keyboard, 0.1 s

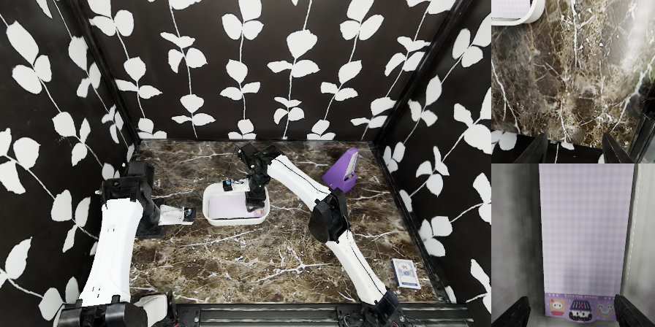R 28 811 491, -24 97 -8, -6 7 100, 77. L -232 680 321, 5 99 13, 9 13 -99, 51. Camera 878, 1 77 64, 100 -2 0

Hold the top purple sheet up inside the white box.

L> x1
